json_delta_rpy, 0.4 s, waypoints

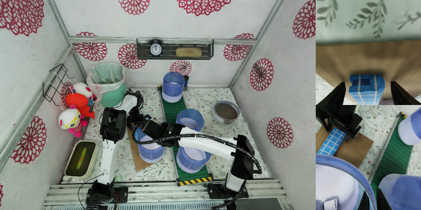R 276 36 185, 66 5 -75, 53 -73 42, 10. L 379 178 24, -28 -5 -96, 16 -99 1, 69. Camera -113 80 888, 62 -4 -78, -4 -100 2

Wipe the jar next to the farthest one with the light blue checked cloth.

{"right": {"position": {"x": 0.2, "y": 2.0, "z": -7.1}, "rotation": {"roll": 0.1, "pitch": 0.7, "yaw": 0.4}, "grip": 0.00}, "left": {"position": {"x": 0.0, "y": 0.8, "z": -2.1}, "rotation": {"roll": 0.1, "pitch": 0.4, "yaw": 0.0}, "grip": 0.76}}
